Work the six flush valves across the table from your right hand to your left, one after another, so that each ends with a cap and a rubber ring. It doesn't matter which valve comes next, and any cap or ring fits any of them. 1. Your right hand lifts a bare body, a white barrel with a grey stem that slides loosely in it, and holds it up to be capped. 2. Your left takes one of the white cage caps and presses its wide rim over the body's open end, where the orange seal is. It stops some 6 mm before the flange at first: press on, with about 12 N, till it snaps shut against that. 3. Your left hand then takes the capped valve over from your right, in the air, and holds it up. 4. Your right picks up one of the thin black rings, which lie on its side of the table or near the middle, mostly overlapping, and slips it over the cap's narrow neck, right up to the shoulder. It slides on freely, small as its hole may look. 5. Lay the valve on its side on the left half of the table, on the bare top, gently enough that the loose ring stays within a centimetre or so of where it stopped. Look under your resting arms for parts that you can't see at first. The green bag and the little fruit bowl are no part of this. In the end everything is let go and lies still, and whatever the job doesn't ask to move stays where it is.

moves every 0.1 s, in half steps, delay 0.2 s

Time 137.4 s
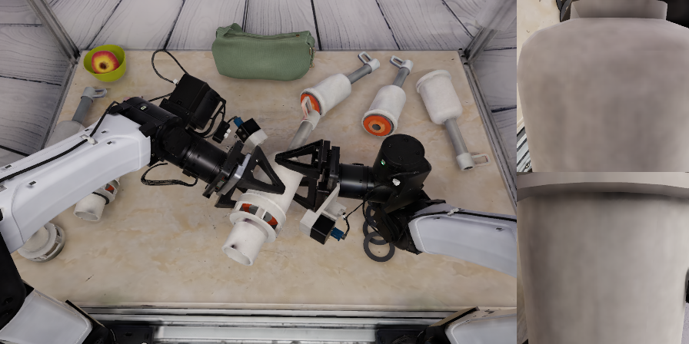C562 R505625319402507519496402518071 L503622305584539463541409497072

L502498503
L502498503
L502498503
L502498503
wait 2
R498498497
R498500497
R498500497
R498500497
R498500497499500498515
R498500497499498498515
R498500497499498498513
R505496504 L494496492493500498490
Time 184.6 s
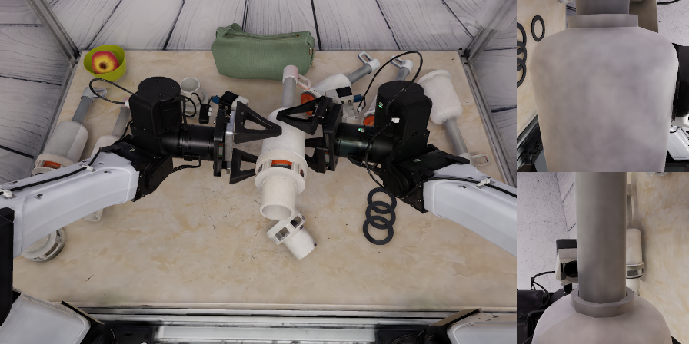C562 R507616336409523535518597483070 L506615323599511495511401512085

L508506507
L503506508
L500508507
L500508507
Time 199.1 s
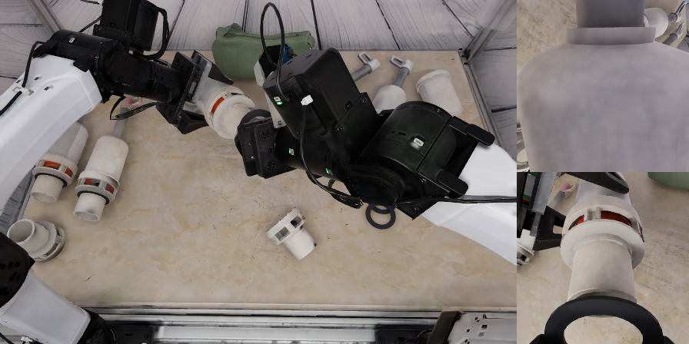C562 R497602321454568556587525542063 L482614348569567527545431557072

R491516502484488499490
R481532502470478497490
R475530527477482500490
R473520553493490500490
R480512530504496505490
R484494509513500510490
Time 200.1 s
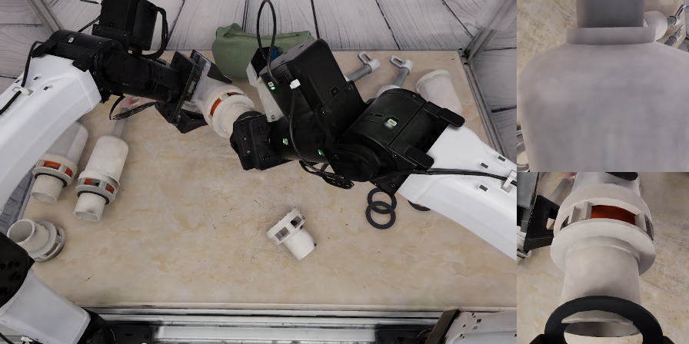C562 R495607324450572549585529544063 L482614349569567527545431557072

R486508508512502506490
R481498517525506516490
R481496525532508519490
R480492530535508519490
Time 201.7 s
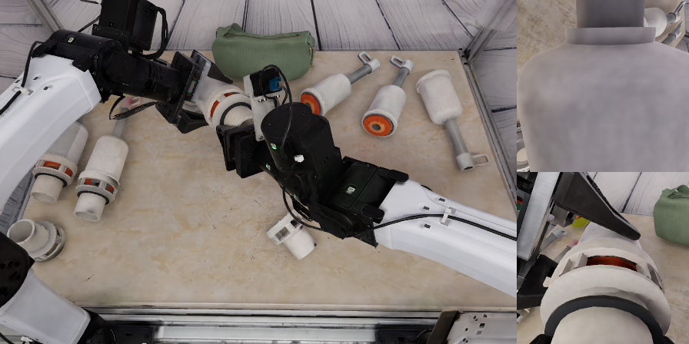C562 R488610334446539575584527547063 L482614348570567527544431557072

R491504512
R491504512
R492504509
R493500508
R495498504
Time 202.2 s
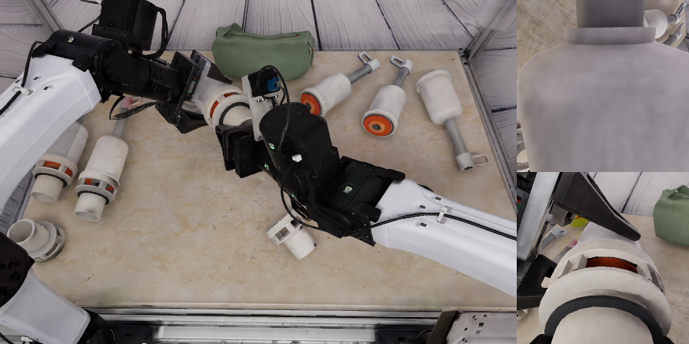C562 R488611335446539575584526547063 L482614348569567527545431557072

R497498502
L503500498
L505500496
L505500496
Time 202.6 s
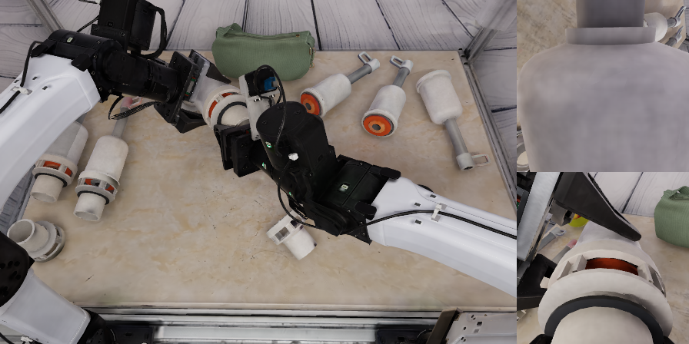C562 R487611335446539575584525548063 L481614349568567528545431557072

L503500498
R501498502501502502514 L503500498
R501498502501502502513 L505500496
R501498502501502502511 L503500498
R500496500
R502496499
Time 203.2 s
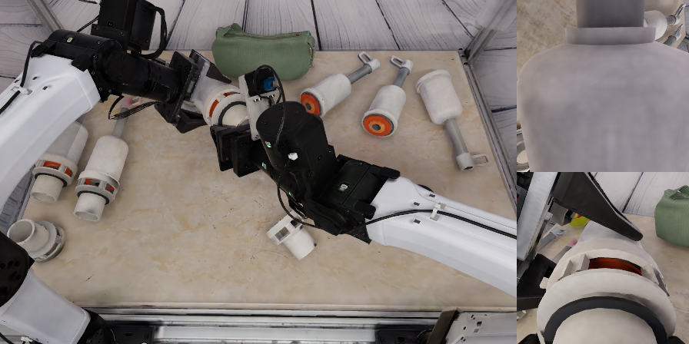C562 R487611335446539575584525548075 L481614349569567527544431557072

R502496499
R522484473501502502510
R542472446500502500510
R559466422499504498506
R567466409
R557484416495504496500 L495502504
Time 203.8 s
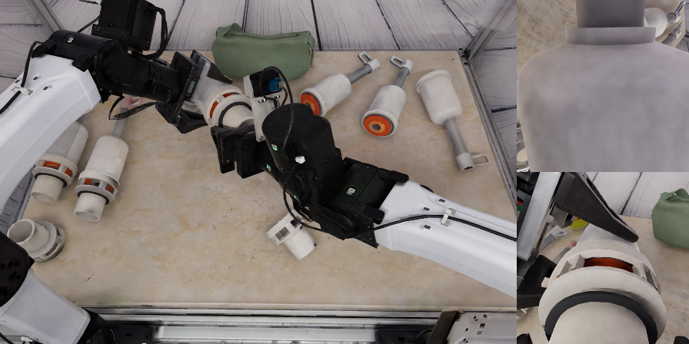C562 R490609333446537576584525548085 L482614348570566526544431557072

R551508428491504492500 L495502504
R532528456490502490500 L492524476498510517490
R517534477492500489500 L488544451494524532490
R512534489493502490500 L486566423495540549490
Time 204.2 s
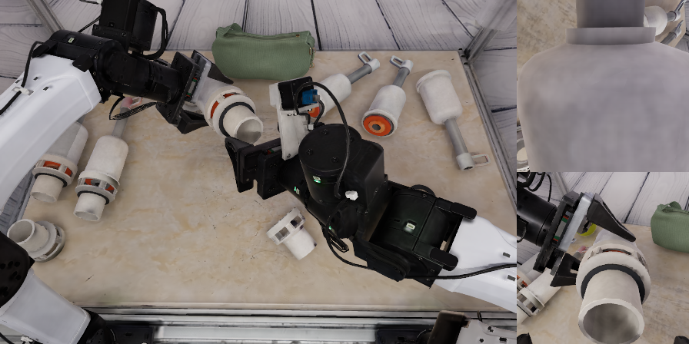C562 R496599321444533576583527549085 L482614348570567526545431557072

R508532491494500492500 L486578405494550562490
R533548507482506493500 L487580407500552566490
R558564524472512493500 L483580412504552568490
R594584547460518493500 L479582420508548570490
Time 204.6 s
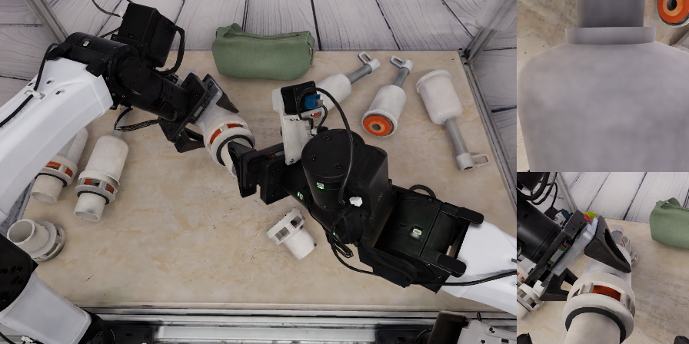C562 R497600320445534576583527548085 L483621337559579513567443547072

R615598558451522495500 L477588420509544571490
R620604562446524496500 L474588417511542574490
R615606558445522497500 L474582419516540573490
R606606557444522500500 L475578428520534565490
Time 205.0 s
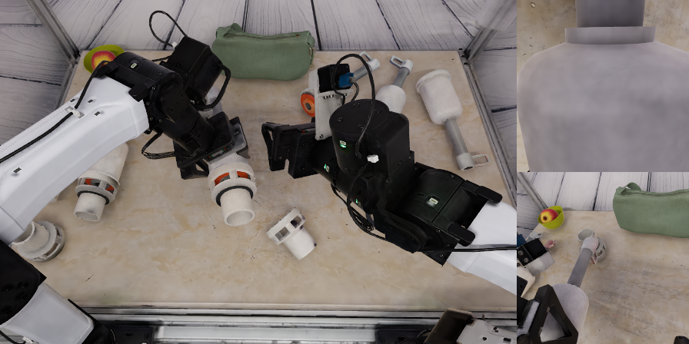C562 R513607332456544578589532532085 L485632323536593503590464524072

R606590560447522503500 L477576440522530559490
R606578560451524505500 L483580471519518538490
R606574560451524505500 L492584496517510519490
R605578556451524505500 L491580512511502512490
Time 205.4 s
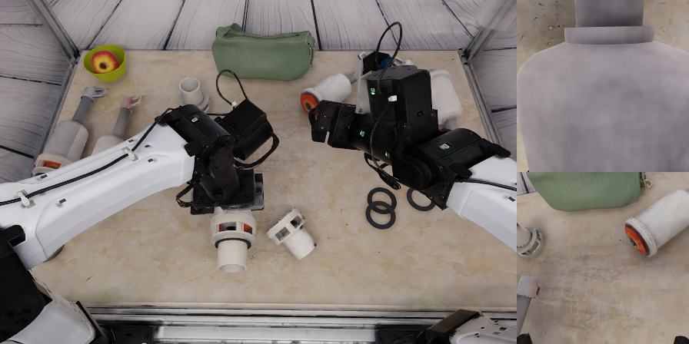C562 R534622347471563572593536506085 L487645308510599502599490501072

R608582553448526504500 L487576515507498510490
R608584549446528506500 L484560512504498512490
R608582546445528504500 L476552505501498514490
R606584540444528505500 L471538502501498517490
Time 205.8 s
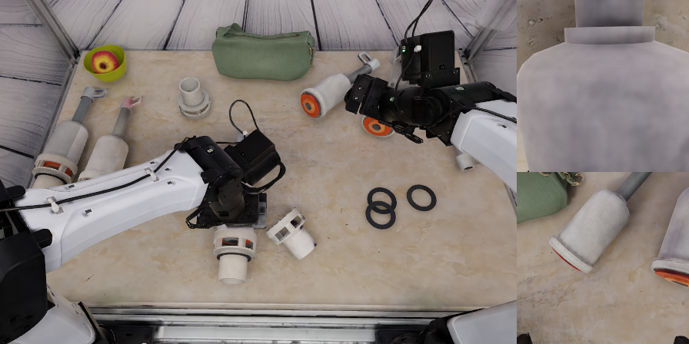C562 R555633362483577562592536481085 L487655306509599506600492497072

R605586533441530505500 L469528499499498518490
R588572523448526507500 L468526497497498520490
R572556515455522507500 L468524497497496520490
R534518502474512505500 L468524497497496520490
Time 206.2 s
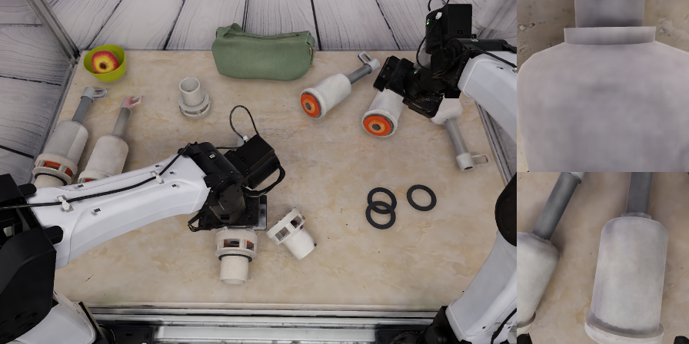C562 R575643377492588548586530459085 L488658307509599507600491497072

R506486498491504504500 L468524497496496518490
R489484483495500504500 L468524497496496518515
R485490481492500503500 L468524497497498520515
R484494479492500503500 L471522495496498518512
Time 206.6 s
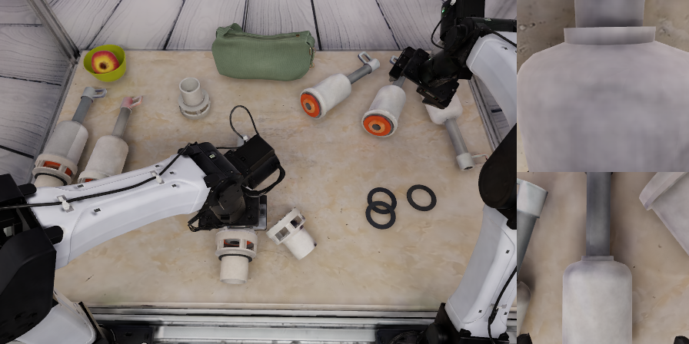C562 R584646383495591542582528450085 L487658307509599507600491497072

R484494479492498503500 L475518494497498515500
R485496477492498503500 L481510495497498510500
R486496478492498503500 L488504497
R487496480492498503500 L493502498
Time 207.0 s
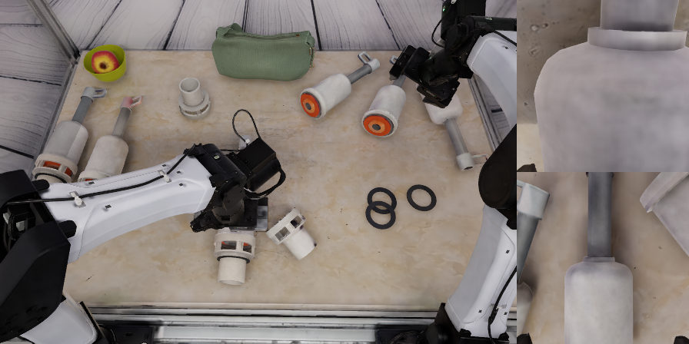C562 R584646383495590542582528450085 L485660307503600506600497498085

R489494483
R494492489
R498488497
R500488500
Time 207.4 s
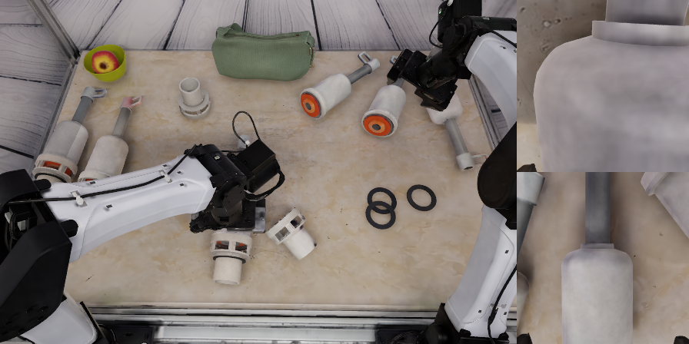C562 R583647381493592538582527450085 L484660307501600506600499498085

R501488502
R501492504
R501496504
hold
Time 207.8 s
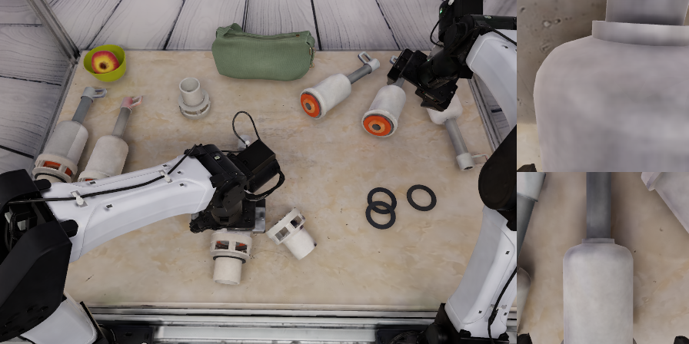C562 R582645380493592538582527450085 L484660307501600506600499498085

hold
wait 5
L497482492498500501500
L490462487495500504500
L488434484495500504500
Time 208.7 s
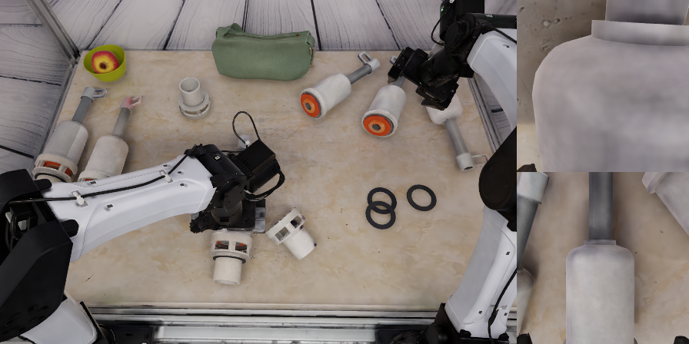C562 R582645380493592539582528450085 L484660306501600506600499498085

L487408487497500502500
L492392496
L494388502
L488408544512504496491
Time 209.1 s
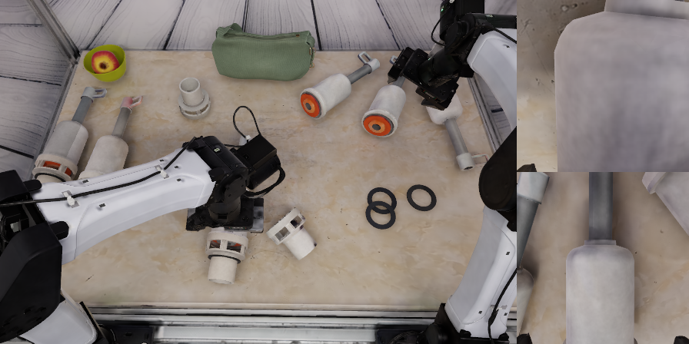C562 R582645380493592539582528450085 L482654305497600502600503498085

L479430581521506494491
L463452626531508494495
L458464656538510497500
L457472668540510497500
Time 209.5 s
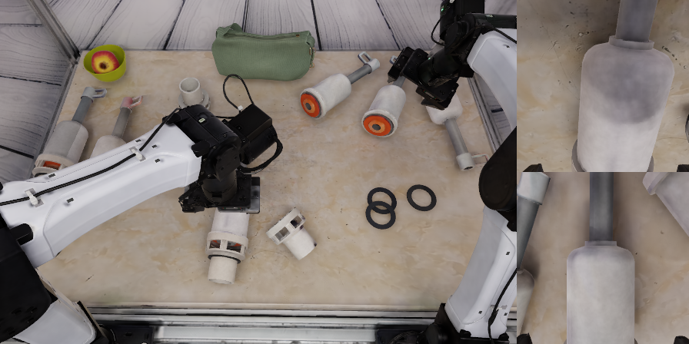C562 R582645381493592539582528450085 L481643312500600506600500499077

L461478673540512497500
L461480673539510498500
L461474673540510500500
L462472675542510498500
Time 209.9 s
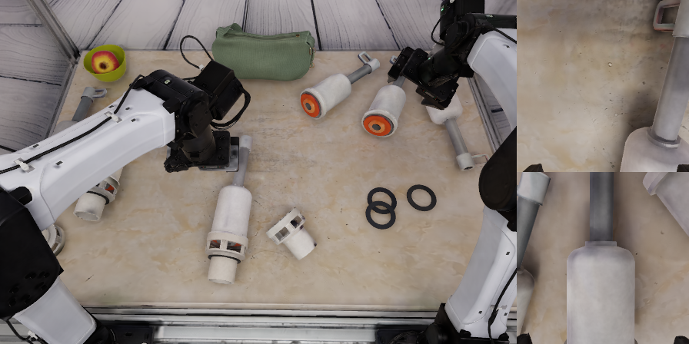C562 R582645381493592539582528450085 L472642334501598519600499499077

L459470674542510498500
L458472673542508498500
L457470674542508498500
L464466648537504499500
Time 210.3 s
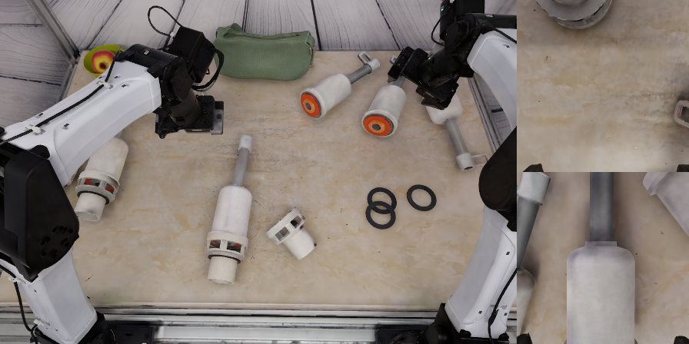C562 R582645381493592539582528450085 L464642357502595532600499499077

L472458625533502497500
L489458581526502498500
L500462553522504499500
L504470532516504498500
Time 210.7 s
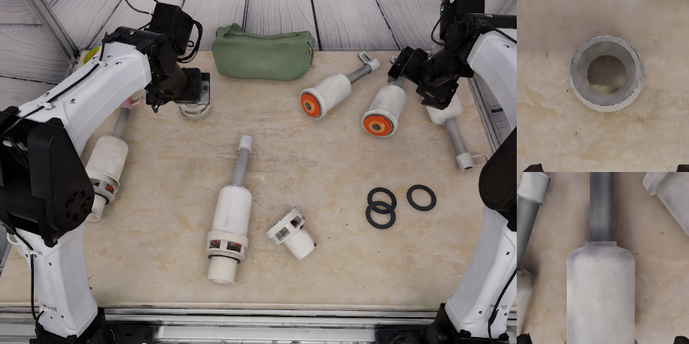C562 R582645381493592539582528450085 L457641376502591542600499499077

L503474528514504499500
L505474526514504499500
L505474526513502497500
L504476525513502497500
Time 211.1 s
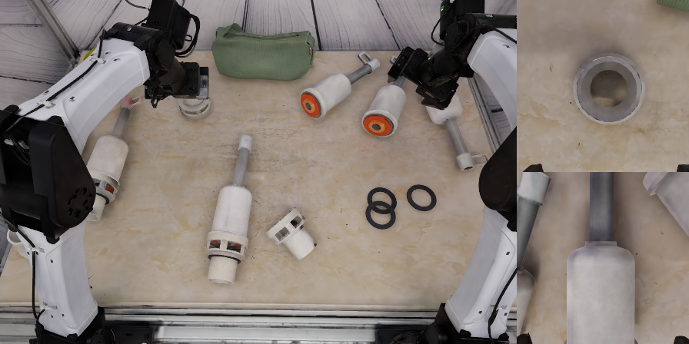C562 R582645381493592539582528450085 L457640378502590544600499498077

L503480520510502497500
L500490510
L498494504
hold
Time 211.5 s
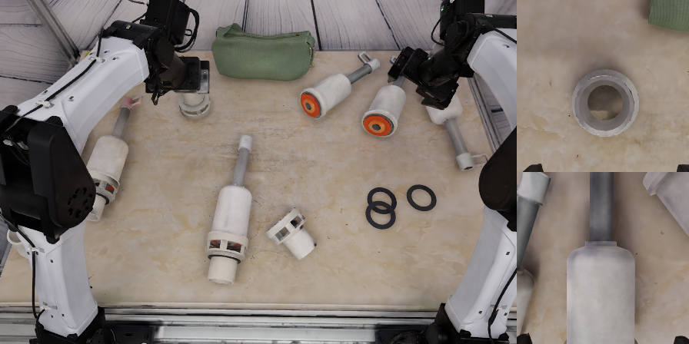C562 R582645381493592539582528450085 L457638381503587549600498497077

hold
hold
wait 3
R498522514504502499500 L501520512
R495542529507502500500 L502542526
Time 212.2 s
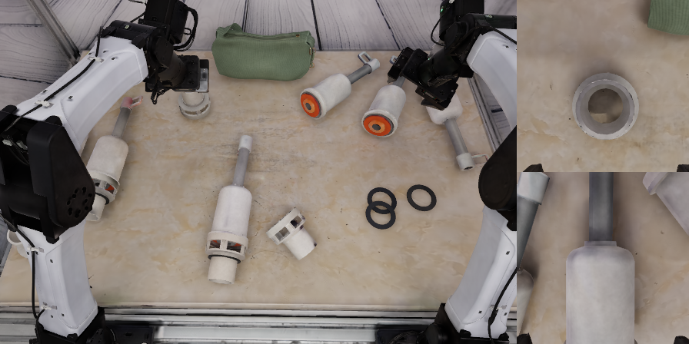C562 R582645381493592539582528450085 L457638382504587550600497497077

R491574537 L500568540
R487600535 L501594547
R489602528496500501500 L500596543
R493590523 L502582539
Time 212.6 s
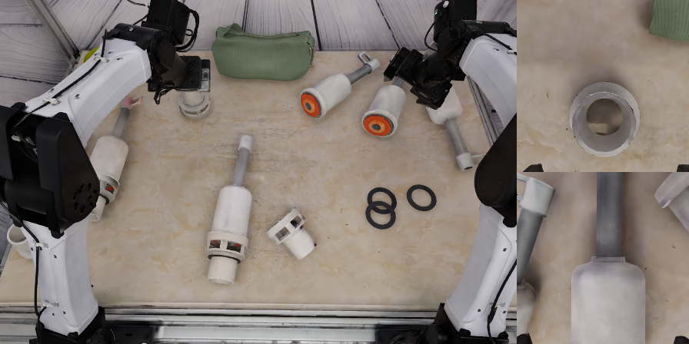C562 R581650385493590543582530450085 L457642385504586550600497497077

R498562517 L503552533502500499500
R498538514 L505532529
R498516507500500500500 L502516519
R498510497 L502510509
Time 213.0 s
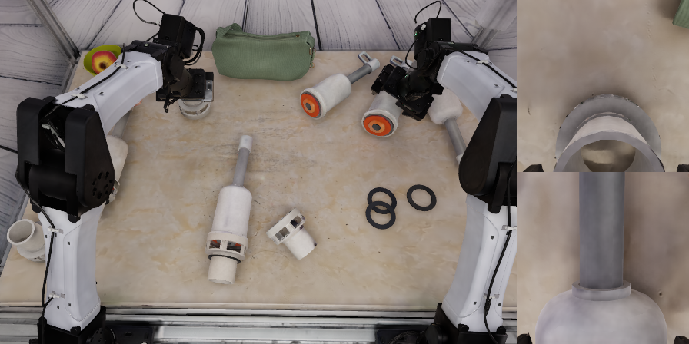C562 R580664389492591540581529450085 L457655390503588548600498497077

R497510492 L500512503
R497506492 L500512500
R498504494 L500512500
R500506493 L500512500
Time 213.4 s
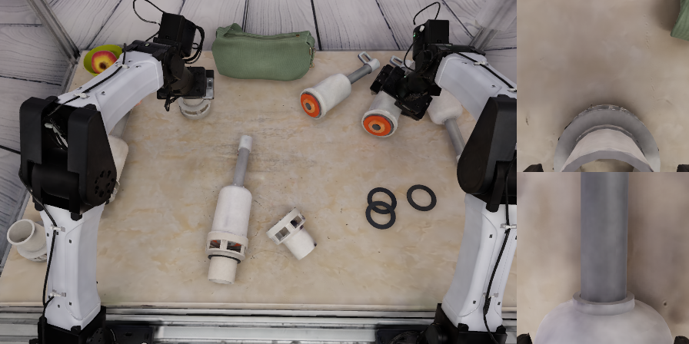C562 R580665390492591541581529450085 L457654391504587550600497497077

R498504494 L500512500
R498504494 L498512501
R500504493497500500469 L500512500498500501460
R500504493497500500469 L500512500498500501460
R501504494497500500483 L500512500497500502476
R499504496497500500484 L502510499497500500485
R499504496497500500484 L502510499497500500484
